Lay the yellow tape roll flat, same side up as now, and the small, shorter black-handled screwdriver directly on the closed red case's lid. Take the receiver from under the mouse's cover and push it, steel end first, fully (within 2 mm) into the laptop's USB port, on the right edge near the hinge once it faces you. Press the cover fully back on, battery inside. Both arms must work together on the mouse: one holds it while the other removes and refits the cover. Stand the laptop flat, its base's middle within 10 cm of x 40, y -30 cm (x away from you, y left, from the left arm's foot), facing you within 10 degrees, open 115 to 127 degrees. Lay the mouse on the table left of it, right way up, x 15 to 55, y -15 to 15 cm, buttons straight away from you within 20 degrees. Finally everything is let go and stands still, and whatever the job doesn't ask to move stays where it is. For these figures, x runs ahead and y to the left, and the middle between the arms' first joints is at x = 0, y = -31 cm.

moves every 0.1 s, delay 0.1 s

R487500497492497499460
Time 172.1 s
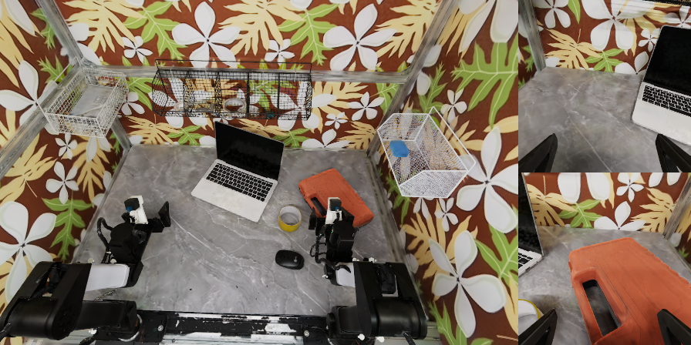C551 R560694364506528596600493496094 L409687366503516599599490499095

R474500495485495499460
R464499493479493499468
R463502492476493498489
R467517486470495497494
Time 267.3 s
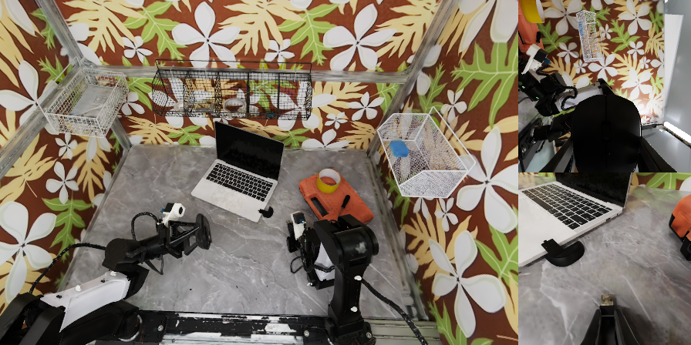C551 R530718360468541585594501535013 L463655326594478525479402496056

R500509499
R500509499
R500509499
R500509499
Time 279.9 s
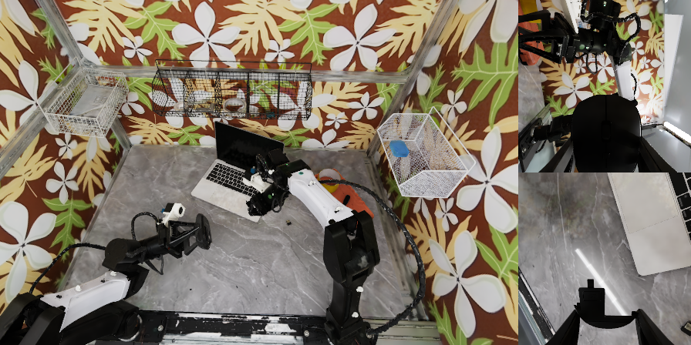C551 R496685357448586499563539567052 L463655326594478525479402496056

R476467470482512524500
R478466468481511524500
R480465467480509524500
R481464466479507524500
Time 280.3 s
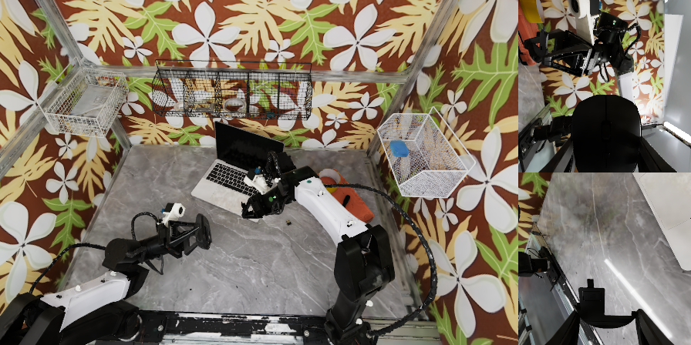C551 R491674346429571495560563549052 L463655326594478525479402496056

R484464465478505524500
R486464463477504523500
R489464462476502522500
R491463461476500522500
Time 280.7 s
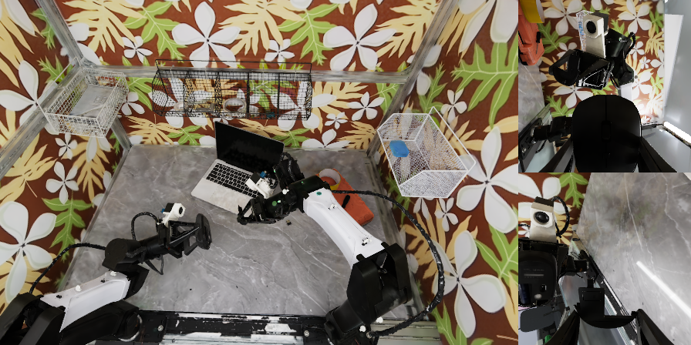C551 R488665337417555489549580534052 L463655326594478525479402496056

R492464459475498521500
R493466457475497520500
R483475462479496516500
R476484471485496513500
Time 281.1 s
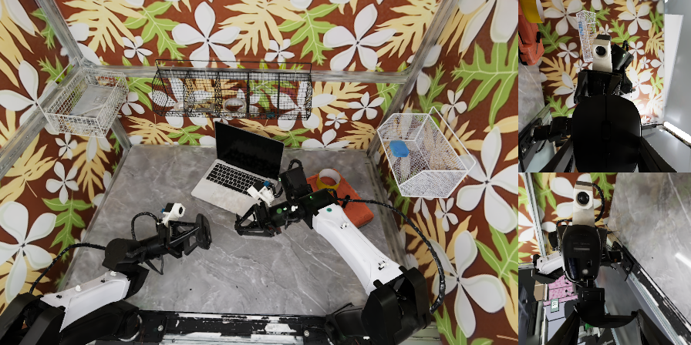C551 R486655324409536480534593515052 L463655326594478525479402496056

R472491482490497510500
R479495493493499507500
R482496499497500505500
R483496500500500505500
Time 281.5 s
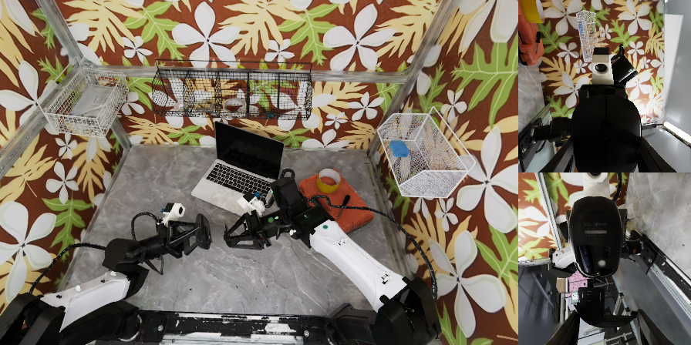C551 R480653317407527474527596504052 L463655326594478525479402496056

R484500499501500504500
R485504499
R487505502
R487505503
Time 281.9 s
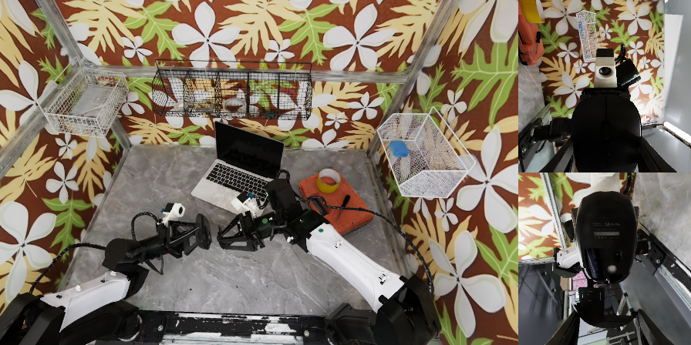C551 R475652315407524473524597504052 L463655326594478525479402496056

R488506503
R488508503
R490508504
R492509505
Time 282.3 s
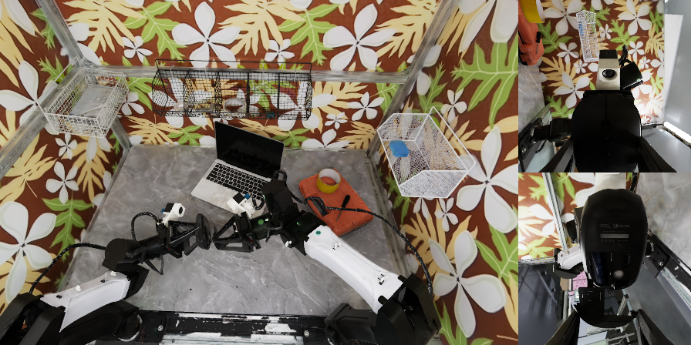C551 R473652315407523473523597505052 L463655326594478525479402496056

R494509505
R495510505
R495510505
R495510504
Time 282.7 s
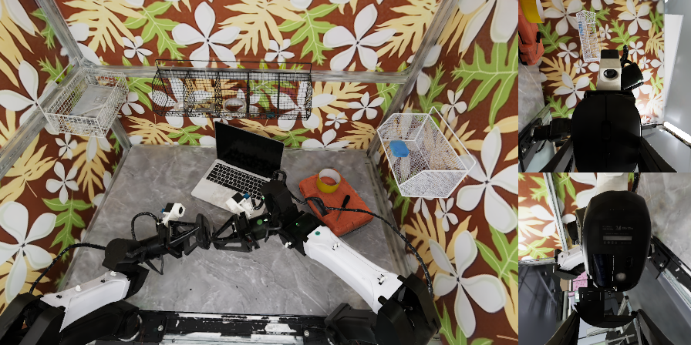C551 R473651315406523474523597505052 L463655326594478525479402496056

R496508504
R497505503
R499500502
hold
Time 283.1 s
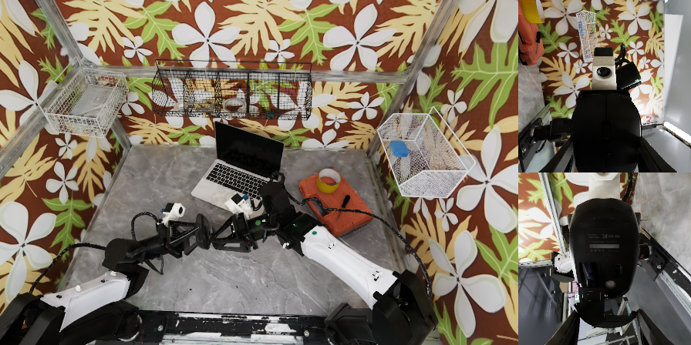C551 R472654316406523474523597505052 L463655326594478525479402496056

hold
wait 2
R498501501
R495501501500502500500
R493501502500503501500
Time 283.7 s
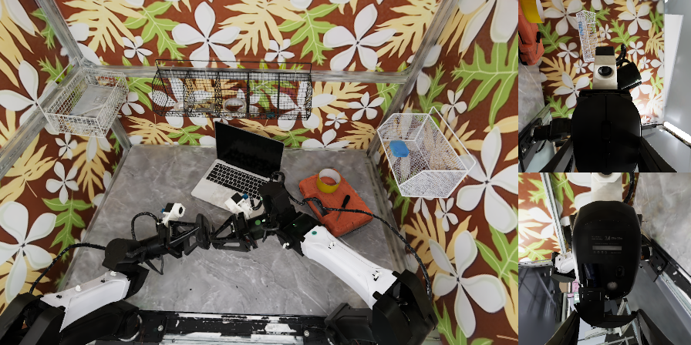C551 R471654316406523475523597505052 L463655326594478525479402496056

R492501503501504502500
R494499504501503502500
R497497504501503501500
R498497503
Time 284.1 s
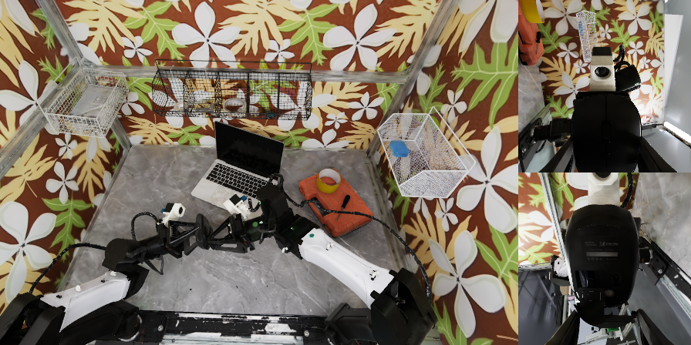C551 R469655316405523477522597504052 L463655326594478525479402496056

R499498502
R499498501
R499498501
R500498500
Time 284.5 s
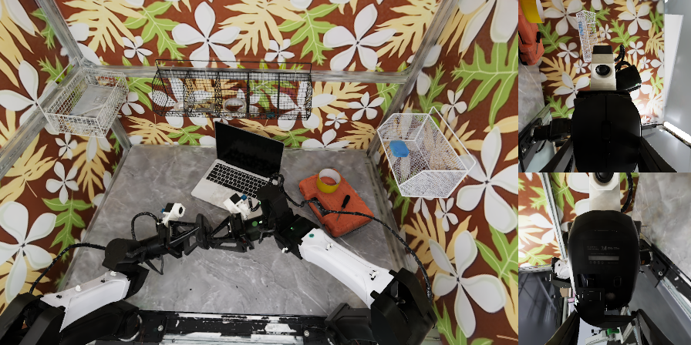C551 R469655317405523479522597504052 L463655326594478525479402496056

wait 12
R500498500502500500500
hold
hold
hold
hold
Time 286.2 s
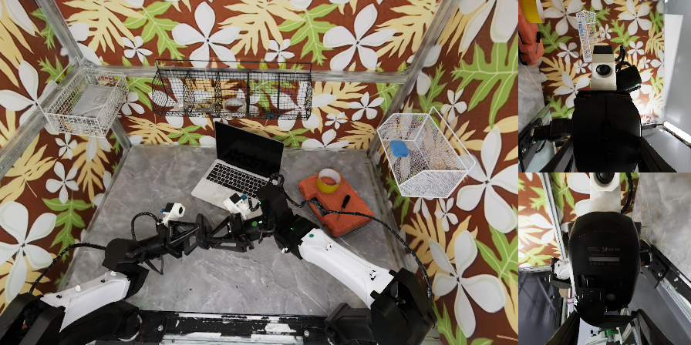C551 R469655317405523479522597505052 L463655326594478525479402496056

hold
hold
hold
hold
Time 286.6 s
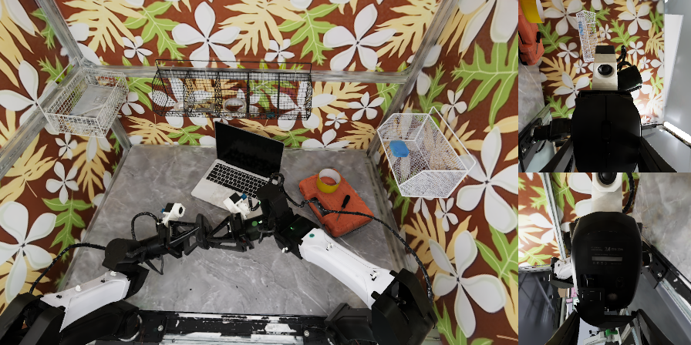C551 R469654317405523479522597506052 L463655326594478525479402496056

hold
hold
R498501499
R496501499
R495502499
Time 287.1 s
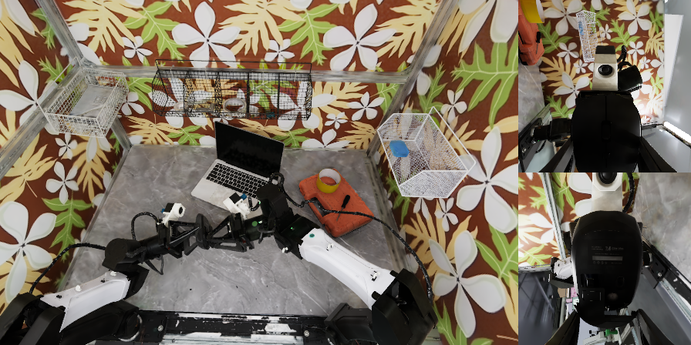C551 R469654317405523479523597506052 L463655326594478525479402496056

R494502500
R495502501
R496501502
R496502502
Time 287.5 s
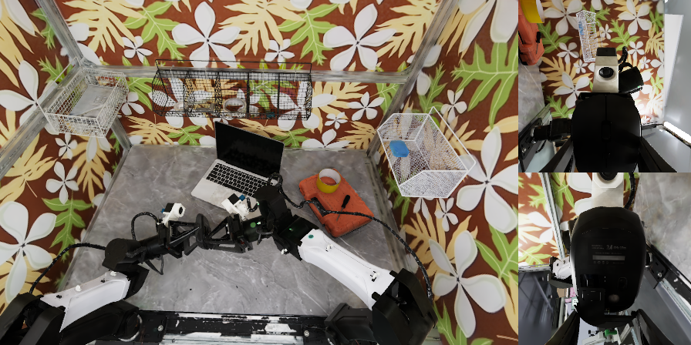C551 R468654316405524479523597507052 L463655326594478525479402496056

R497502501
R497502501
R497502501
R497502500
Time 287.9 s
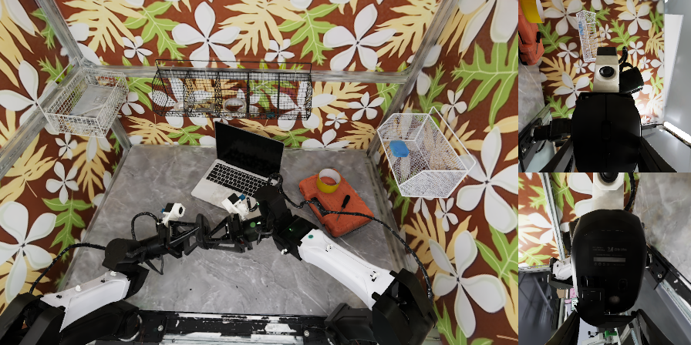C551 R468654317405524480523597507052 L463655326594478525479402496056

R498503500
R498503499
R499502499
hold
